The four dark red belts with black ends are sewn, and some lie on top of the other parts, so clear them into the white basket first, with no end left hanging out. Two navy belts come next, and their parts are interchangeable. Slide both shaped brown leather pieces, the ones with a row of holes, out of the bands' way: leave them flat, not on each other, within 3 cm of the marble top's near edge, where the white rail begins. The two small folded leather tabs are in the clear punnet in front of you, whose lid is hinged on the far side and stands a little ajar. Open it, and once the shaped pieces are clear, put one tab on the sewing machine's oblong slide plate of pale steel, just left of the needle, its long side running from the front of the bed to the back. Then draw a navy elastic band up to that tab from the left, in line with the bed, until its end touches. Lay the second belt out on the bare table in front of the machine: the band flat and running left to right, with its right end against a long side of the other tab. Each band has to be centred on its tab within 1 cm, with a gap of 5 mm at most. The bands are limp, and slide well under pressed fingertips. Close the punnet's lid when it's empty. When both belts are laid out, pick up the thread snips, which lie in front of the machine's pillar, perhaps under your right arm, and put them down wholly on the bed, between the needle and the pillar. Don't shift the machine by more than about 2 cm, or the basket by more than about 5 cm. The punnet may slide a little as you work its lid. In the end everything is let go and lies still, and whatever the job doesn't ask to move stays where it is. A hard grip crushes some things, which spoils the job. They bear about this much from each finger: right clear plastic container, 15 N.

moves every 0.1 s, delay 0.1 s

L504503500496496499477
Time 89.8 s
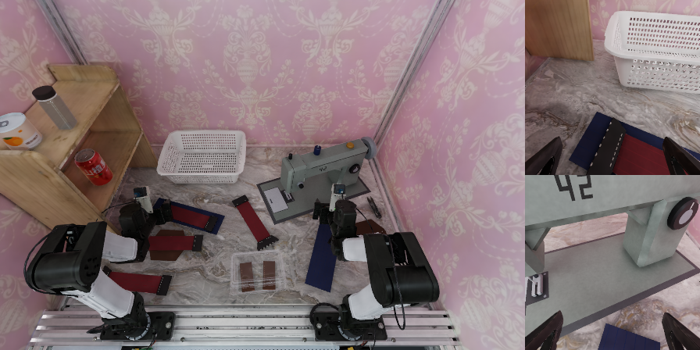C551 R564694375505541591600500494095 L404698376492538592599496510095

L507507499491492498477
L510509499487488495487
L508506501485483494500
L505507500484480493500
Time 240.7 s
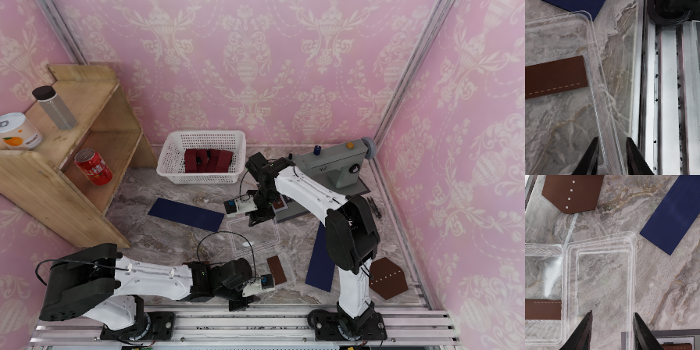C551 R491682347458590490468496595039 L497710298559580505509500400026

R514496474497503496500
R514498472497503496500
R513499475496502495500
R512503476495502495500
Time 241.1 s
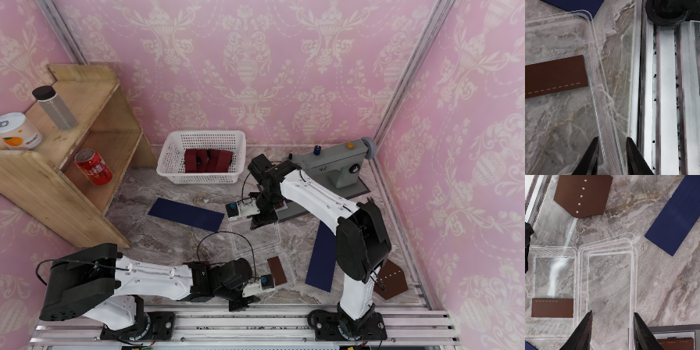C551 R492679343457590492468494595039 L497710298559580505509499400026

R512506477495502494500
R513507476495502494500
R514507474494502494500
R514508474494502493500
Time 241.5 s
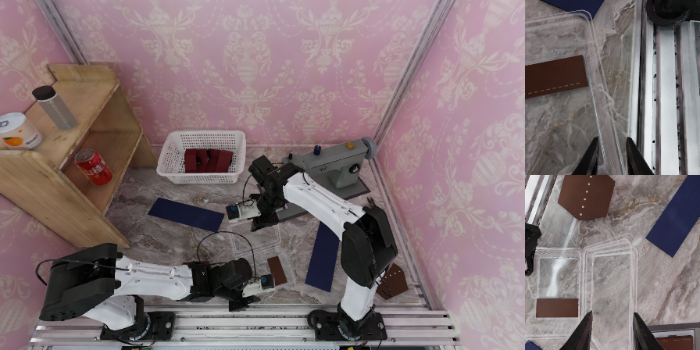C551 R493677342455589493469492595039 L497710298559580505509499400026

R514510473493502493500
R514511474493502492500
R514512477492502492500
R513513479492501492500
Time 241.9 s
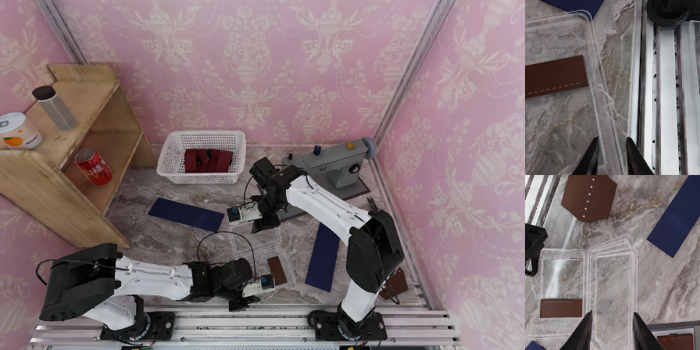C551 R493677340455589494469491595039 L497710298559580505509499400026

R513513480492501492500
R513513480492501492500
R513513480492501492500
R513513480492501492500
R512513482492501492500
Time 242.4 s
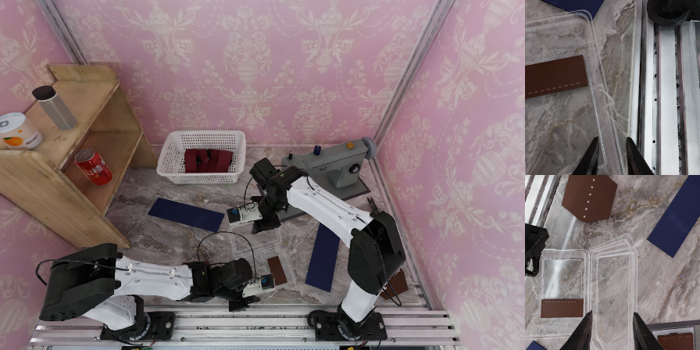C551 R493676339455589495469490595039 L497710298559580505509500400026

R512514483492501492500
R512514483491501492500
R512514484492501492500
R512514484492501492500
R512514484492501492500
R512514484492501492500
R512514484492501492500
R512514484492500492500
R512514483492500492500
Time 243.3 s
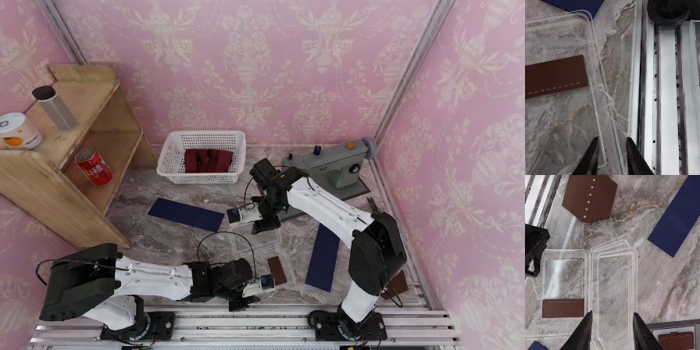C551 R493676339455589495470490595039 L497710298559580505509500400026

R512514483492500493500
R500500500500500500500 L500500500
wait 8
R500499502
R499497504498500499500
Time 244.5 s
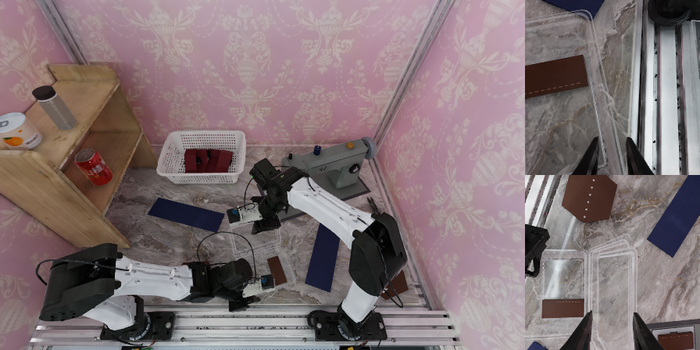C551 R493676339455589495470490595039 L497710298559580505509500400026

R498499509494499496500
R497502514491499494500
R499509512493499496500 L500500498
R502514507496499499500 L500500497
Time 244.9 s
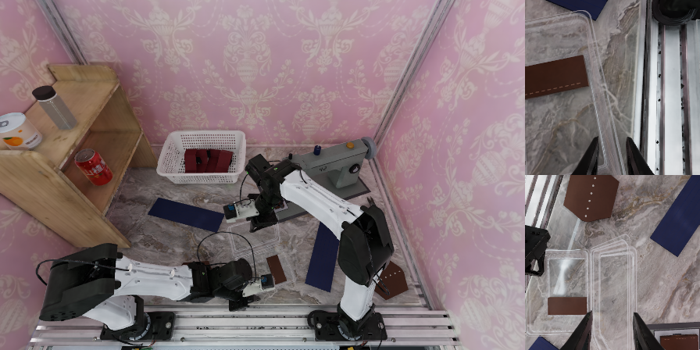C551 R491677342460591488470499595039 L497710299559581507511501401026

R505515499 L501500497
R506519496 L501500497
R508516488 L501500497
R511512480496499498500
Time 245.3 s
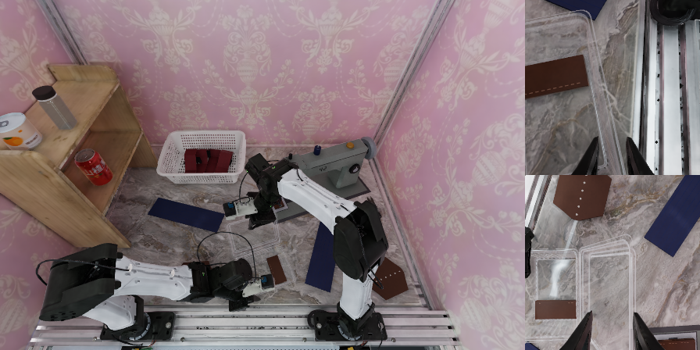C551 R490680345457590492470494595039 L497710298559580506510500400026

R513507474494499497500
R514505470493499496500
R514505468492499495500 L500500502
R513506468492499495500 L500499502
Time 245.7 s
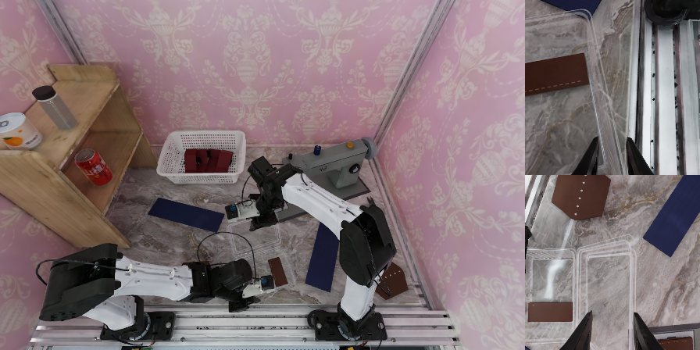C551 R492679343455589494470491595039 L497710297559581504509499400026

R513508469491499494500 L500500502
R513510470491499494500 L500500502
R513511470490499493500 L500499502
R513512469490500493500 L500499502
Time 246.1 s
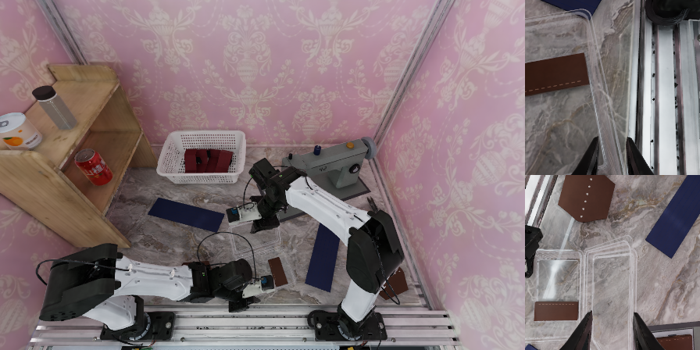C551 R492677340454589495469489595039 L497710297559581504509499400026

R513513470490500493500 L500500502
R513514472490500493500 L500500502
R512515474489499493500 L500499502
R511517477489499492500 L500500502
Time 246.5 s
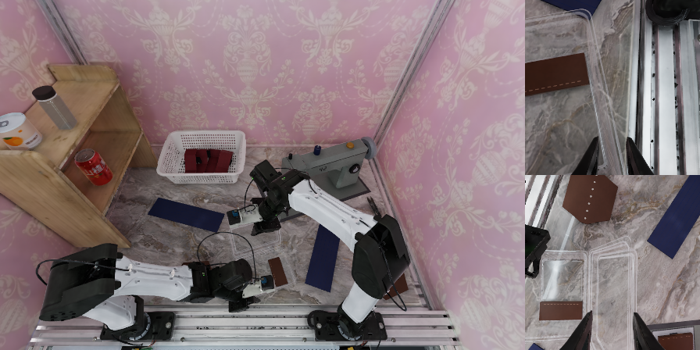C551 R493676338454589496470489595039 L497710297559581504509499400026

R511517478489499492500 L500500502
R511517478489499492500 L500500502
R511517478489499492500
R511517478489499492500 L500499502
R511517478489499492500
R511517478489499492500
R511517478489499492500
R511517478489499492500
R511517478489499492500
R511517478489499492500
R500500500500500500500
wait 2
R501502499
R501502498
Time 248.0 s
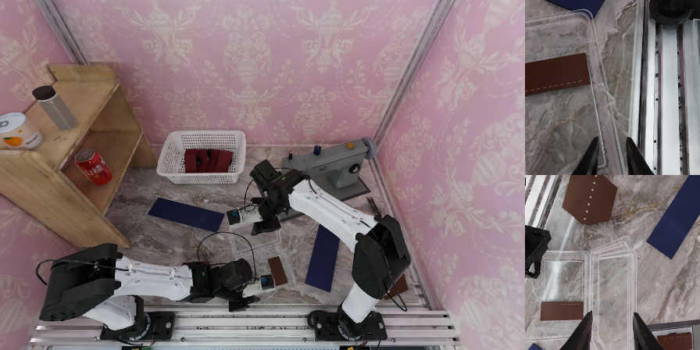C551 R493676338454588496470488595039 L497710298559581506510500400026

R501502498
R501502498
R501502498
R501502498
R501502499
R501500499
R501497498
R502496496
R502494494
R503494491
R504493488
R505493487
R505494488 L501500498
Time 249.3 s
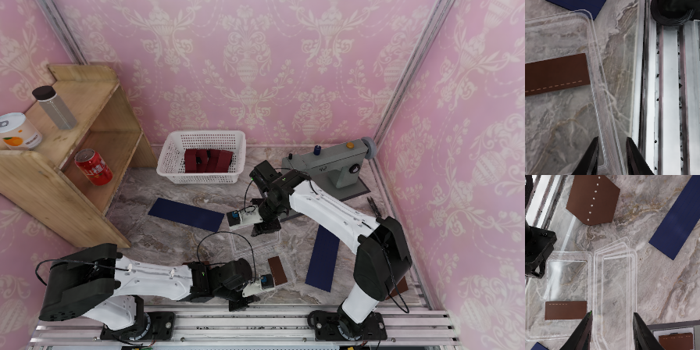C551 R493675336454589495469489594039 L497710298559581506510500401026

R504496492 L501501498
R504497494 L501500498
R504497494 L501500498
R503498496 L501500498
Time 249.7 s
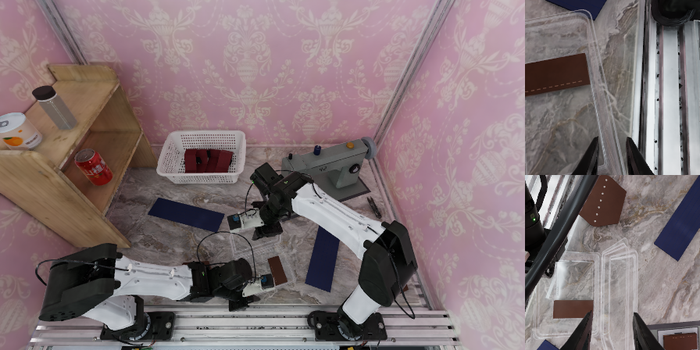C551 R494674333454589495468489594039 L497710298559581506510500401026

R504498495 L501500498
R504498495
R503498496
R502499499
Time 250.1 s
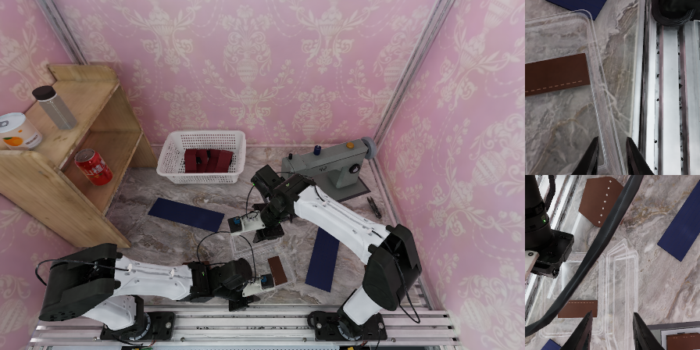C551 R495673330454589494468490594039 L497710298559580506510500401026

R501499502
R501500503
R501499503 L500501498
R501499503 L500501498
R501499504 L500501498
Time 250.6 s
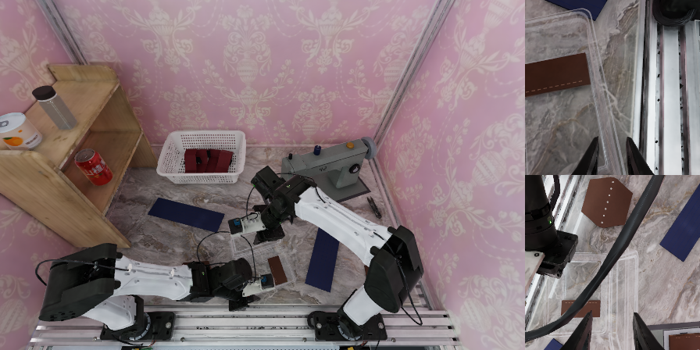C551 R495673330454589494468490594039 L497710299559580507510501401026

R501499504 L501500498
R501500504 L500500498
R500500504
R501500504
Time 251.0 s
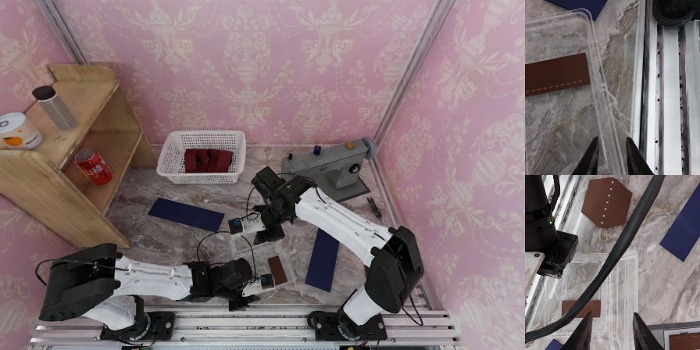C551 R495673330454589494469490594039 L497710299559580507510501401026

R501500504
R501499504
R500499504
R500500505
R499500506
R498500509
R497500511
R496500513
R496500514
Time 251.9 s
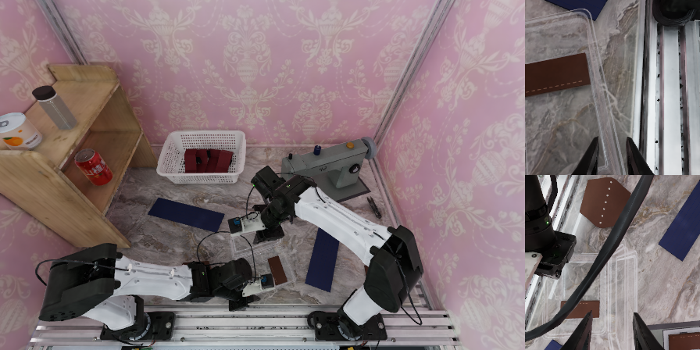C551 R494673331454589494470490595039 L497710299559580507510501401026

R496500514
R496500514
R497499511
R498498507
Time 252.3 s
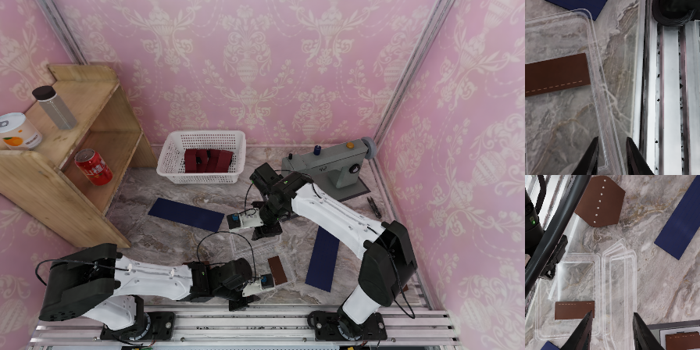C551 R493674334454589495471490595039 L497710299559580507510501401026

R499498505
R499498504
R499497504
R499498504
R499497504
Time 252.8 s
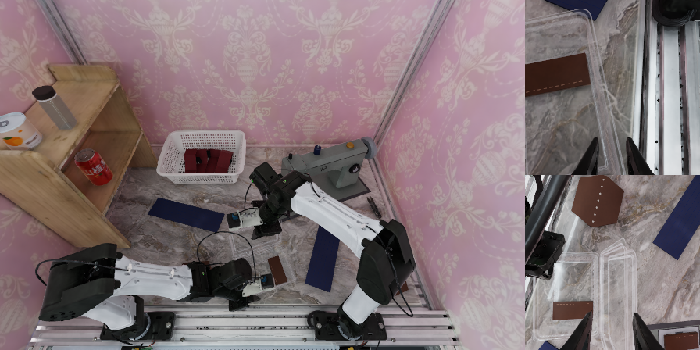C551 R493674334454589495470490595039 L497710299559580507510501401026

R499497503
R499497502
R498497501
R498497501
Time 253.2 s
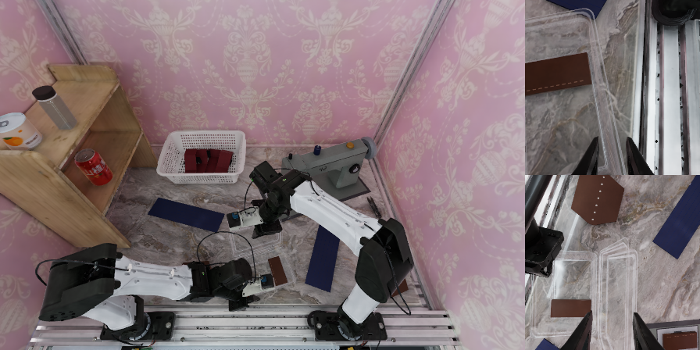C551 R494674335455589494469490595039 L497710299559581506510500401026

R498497501
R498497501
R498497501
R498497501
R498497501
R498497501
R498492501
R498488501
R498482501
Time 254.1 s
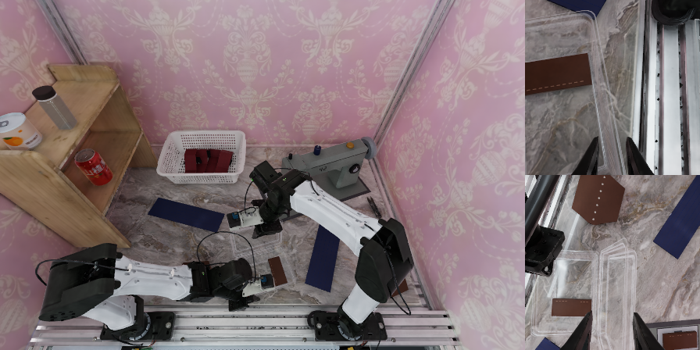C551 R494673335455589495469490595039 L497710299559581506510500401026

R498480501
R499479500
R499481500
R500489499
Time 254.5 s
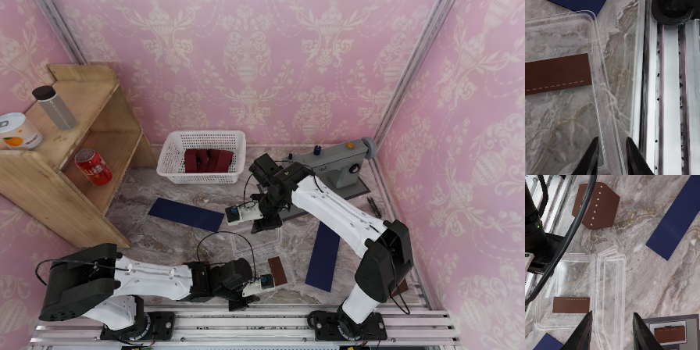C551 R493666336454589496469488594039 L497710299559581506510500401026

R500496498
R501501498
hold
hold
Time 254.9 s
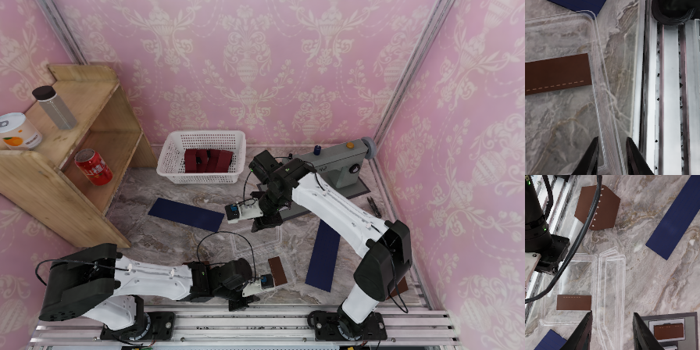C551 R494664335455589495469490595039 L497710299559581506510500401026

R498500501
R498500501
R498500501
R498499501
R498499501
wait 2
R499499500500500501495 L501485500500500500540
R499499500500500501495 L501470500500500500540
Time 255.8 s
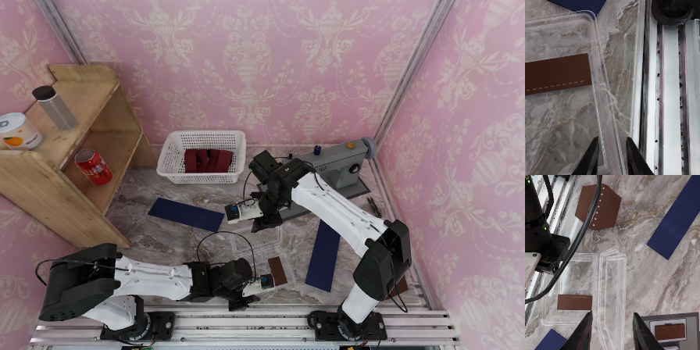C551 R494665335455589495469490595037 L496710298558581506510500401044

R499499500500500500493 L501468500500500499540
R500499500500500500493 L495465500500501500530
R500499499500500500493 L485472499500501504521
R502500496500504500493 L469480500500502506507
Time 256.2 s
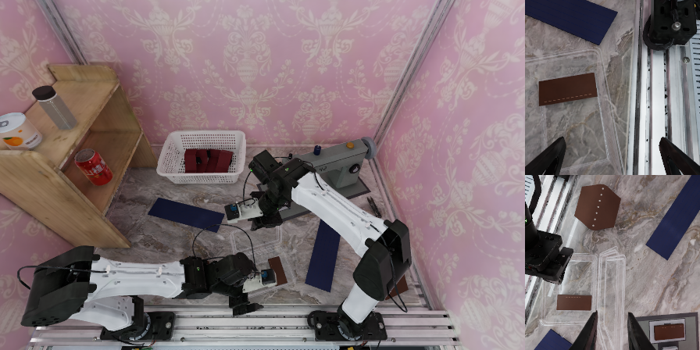C551 R493665335455589495469490595027 L497698298561579506510501400094

R505500493501508500493 L459485502500502506500
R508500491501512500493 L453493503500503507500
R511499488502515500493 L449503503500504509500
R511498488503518500493 L446509504499505511500
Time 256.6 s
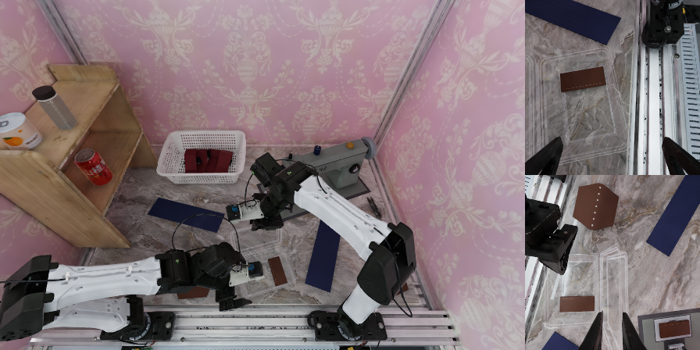C551 R495665333454589498477490597017 L487690301562578508509503400094

R510499489504519499500 L446509506499505511500
R511502491504521499500 L450506510499505510500
R511504493504521499500 L453506513499506510500
R512506494503522499500 L456506515499507511500
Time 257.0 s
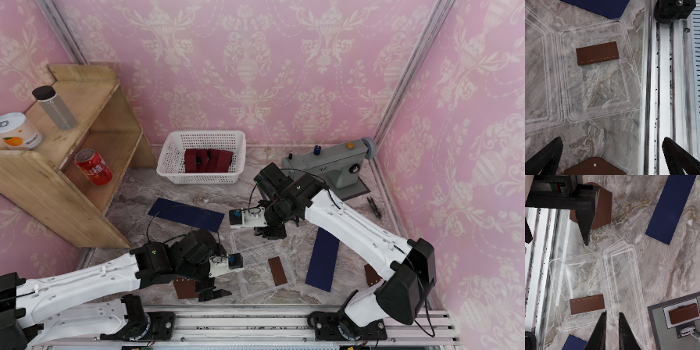C551 R498665328455589507493488599013 L473689308557582510510505401094

R511506495504522499500 L461502518499508510500
R511507496504523499500 L468496522499509508500
R511508497504523499500 L472494525499510507500
R511510498504523499500 L475498526498511508500
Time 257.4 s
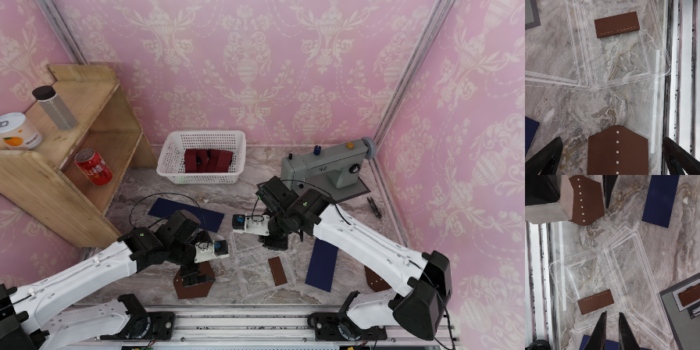C551 R501668325459590516510487599013 L462687318550586510509506401094

R511511499505523499500 L476499526498512507500
R511511499505523499500 L478500527497512506500
R511511500505523499500 L480501528497512506500
R511511502505523500500 L482503529497513505500
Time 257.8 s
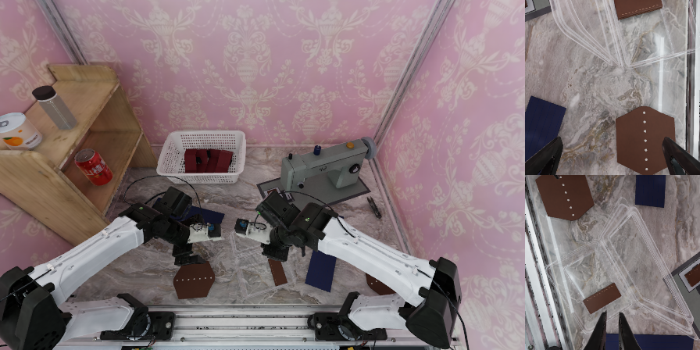C551 R503672322464590524528486595013 L455686331544590507503507400094

R511512502505523500500 L483505529496513505500
R512512501505523500500 L485508530496512505500
R511511501506523500500 L487511531495512506500
R512510501506524500500 L488513530495512507500
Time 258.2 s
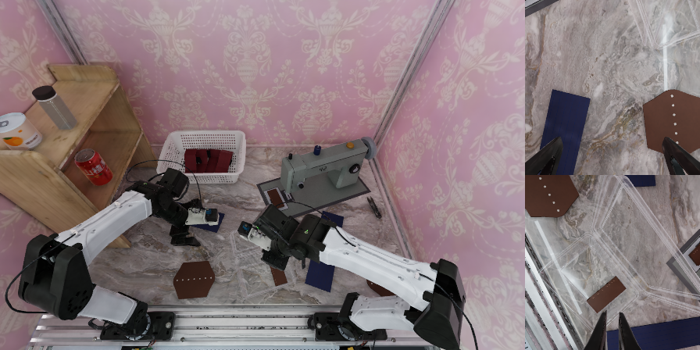C551 R506677320472591531546484587013 L450688346540592502492506400094

R512510501506524500500 L487517531495512508500
R513510501506524499500 L486520530495511509500
R513511501506524499500 L487523529495510510500
R514511502506524499500 L487525528495510511500
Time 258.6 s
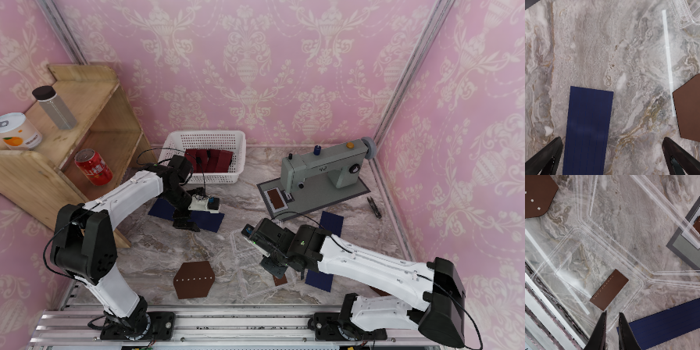C551 R508680318479591536559482578013 L449692358534594499484505402094

R515514501506524498500 L487526529495510511500
R516515501505523498500 L487525528495509511500
R514512502505518497500 L488520515495506509500
R516514503505520497500 L489514501494504507500
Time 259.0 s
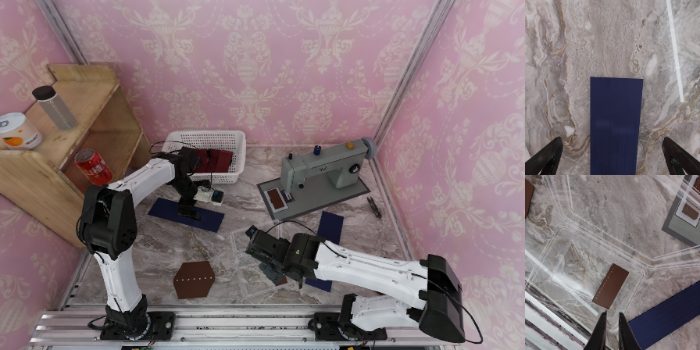C551 R510684317487590540573481566013 L447698371526596498475505403094

R517517502505524496500 L491508490493503505500
R519522501504526495500 L493506490494502503500
R519522502504526495500 L494507491494501503500
R518518503505523496500 L494508491493500503500
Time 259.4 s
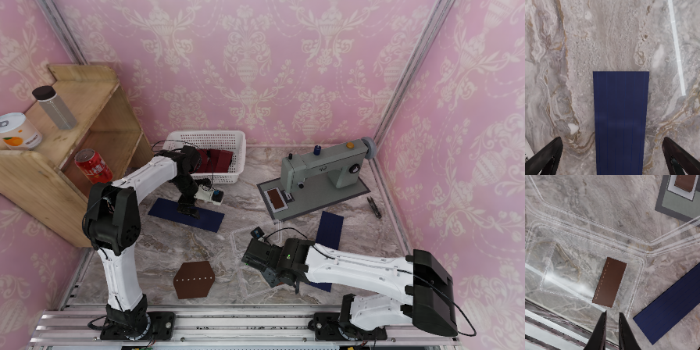C551 R512690316498591541584479550013 L446698371524597497473504404094

R516514504505520496500 L495508492494500502500
R514511505505516496500 L496506494496500501500
R513510505505513496500 L498502497
R513509506505512496500 L499500498
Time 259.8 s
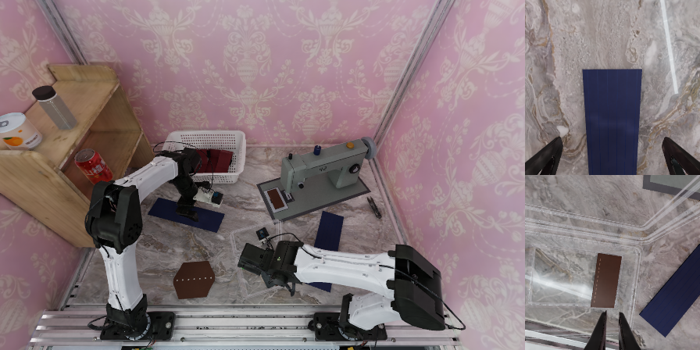C551 R514694316505591540591479536013 L445700369522597493473499404094

R513508506505511496500
R514509506505511495500
R513507506505508495500
R512504506505506496500
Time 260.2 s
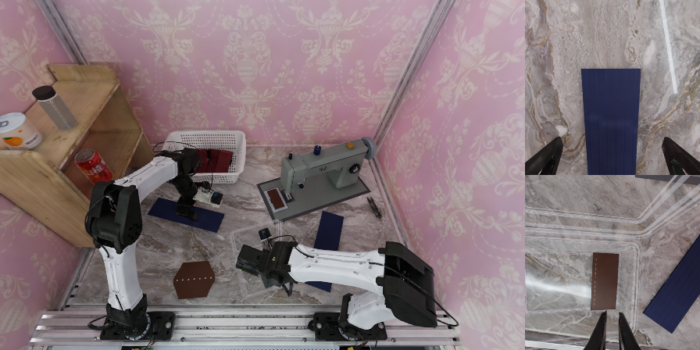C551 R514697316510592539593478529013 L445700369522597492473499404094

R511501505505504496500
R511500505506503496500
R511500505506502496500
R511500506505502496500
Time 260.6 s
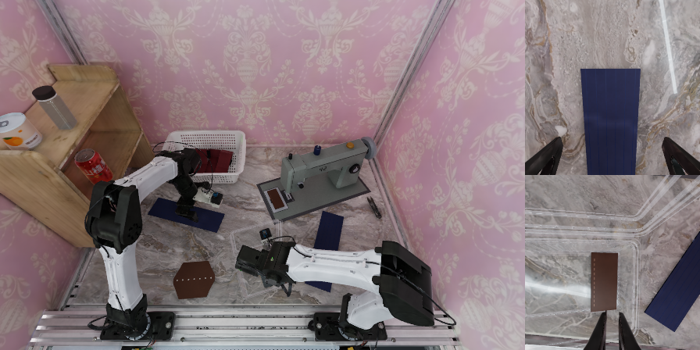C551 R515697316511591540594477526013 L445700369522597492473498404094

R510500505504501496500
R507499504503501497500
R505499502 L501498501
R503499501
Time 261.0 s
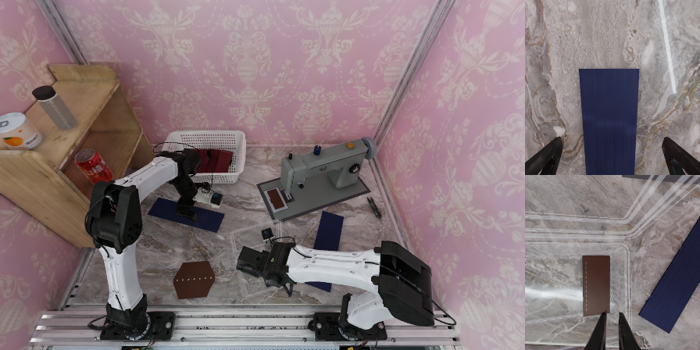C551 R517697317514589543593474525013 L445700369522597492473498404094

L501498501
L501498501
L501498501
hold
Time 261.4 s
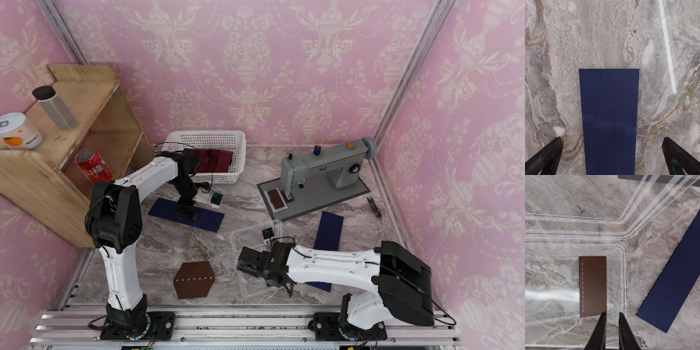C551 R517697317515589543593473524013 L445700369522597492473498404094

hold
L501513501
L501525502
L501528501
L502528503
L502528504
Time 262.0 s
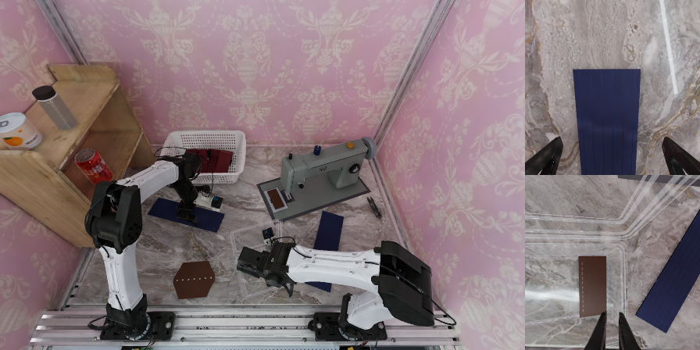C551 R517697317515589543593473524013 L445705368522597493473499404094

L502529503
L501529501
L501525501
L501522500
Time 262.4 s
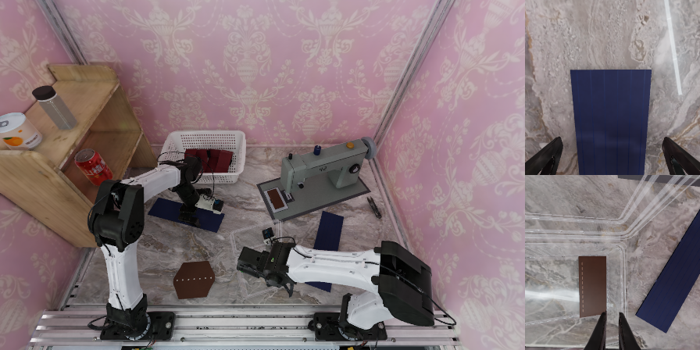C551 R517697317515589543593473524013 L445711369523597494473500404094

L501521500
L501521499
L500521498497500501500
L500520498497500501500
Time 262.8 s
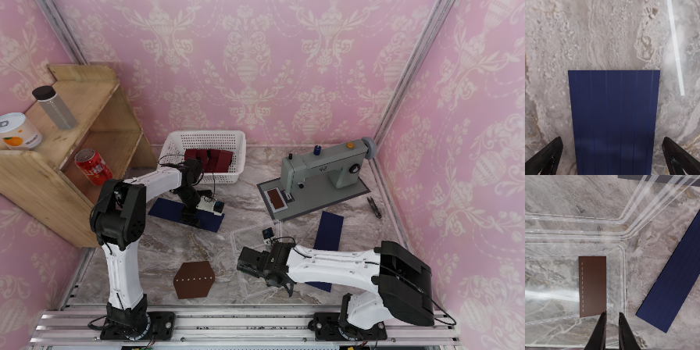C551 R517697317515589543593473524013 L445713369523597495473501404094

L500516497497500501500
L500514497497500501500
L500512497497500501500
L500512497497500501500
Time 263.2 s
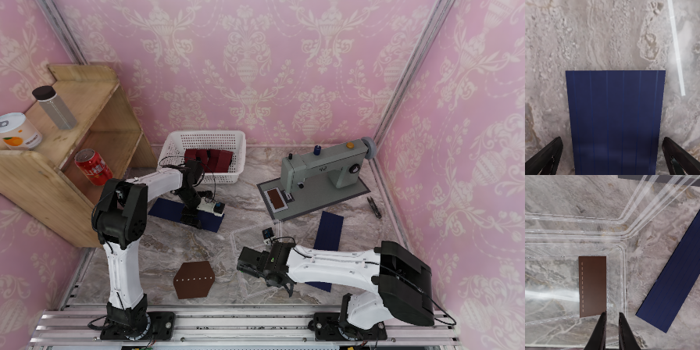C551 R517697317515589543593473525013 L445714370523597495473501404094

L500512496497500501500
L500512496497500501500
L500511496497500501500
L499507497
L499504498
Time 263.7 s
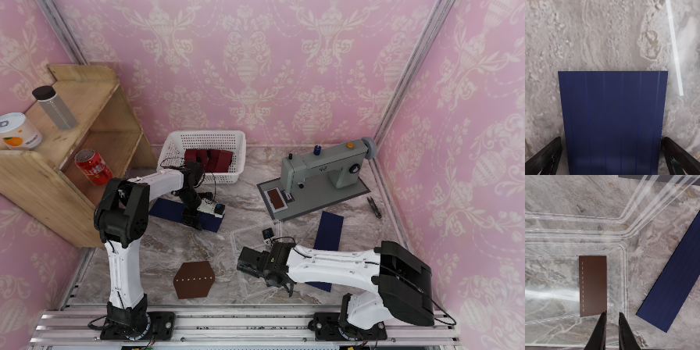C551 R517697317515589543593473525013 L445716369523597493473500404094

L499504499
L500504498
L500504498
L500504498
L499504499
L499504499
L499504499
L500504498
L499504498
L499504499499500500494
L499504499499499500494
L499504498498500500489
L500504498498500501489
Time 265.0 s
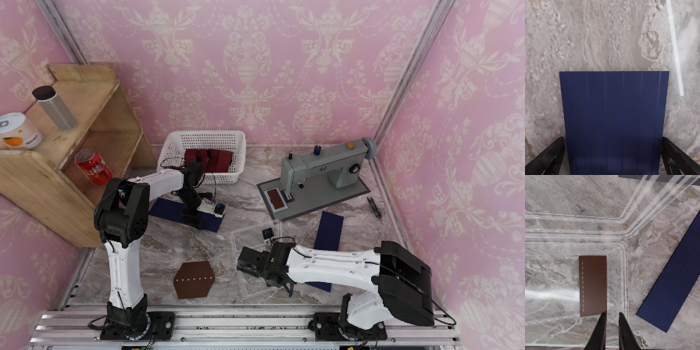C551 R517697317515589543593473525013 L445717369523597493473500404085

L499503498499500501489
L499504497499500501491
L498503498499500501494
L498504498499500501494
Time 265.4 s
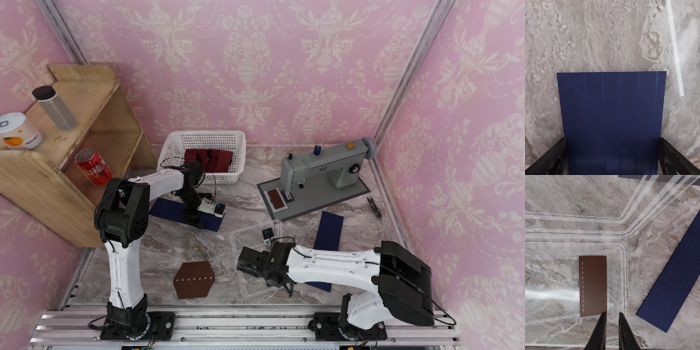C551 R517697317515589543593473525013 L445717370523597493473500404083

L498503498499500501504
L498503498
L498504497
L498503498
L498503498
L499503497
L499504497
L498503498
L498503498
L498503498
L498504497
L498503498
L498503498
L505497499499498501500
L511490501499495501500
L524490506499489501500
L537491510499485500500
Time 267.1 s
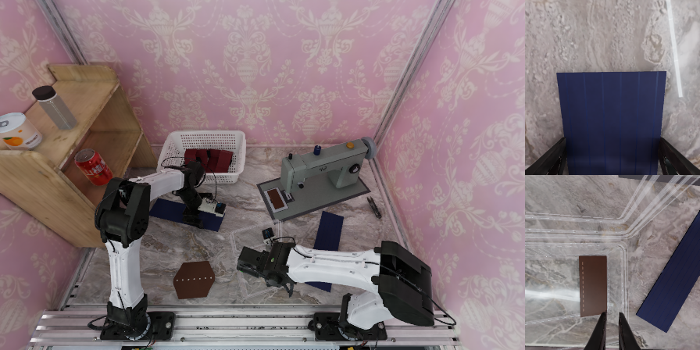C551 R517697317515589543593473525013 L447716370522597493477498403083

L534491509500486500500
L536491511500484500500
L537492514501481500500
L533492514502483499500
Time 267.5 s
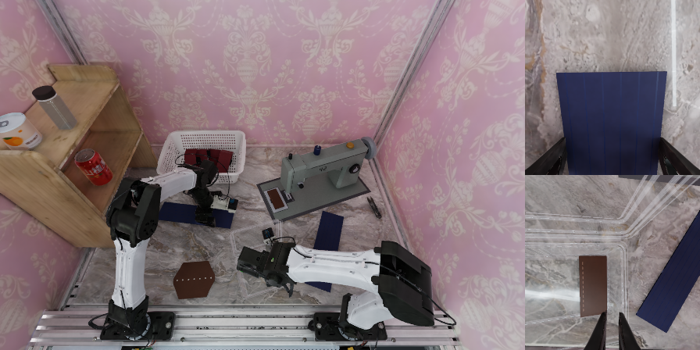C551 R517697317514589543593473525013 L458716372522597495490497401083

L536492514502482499500
L539492515502480499500
L534492516502483499500
L536492515502483499500
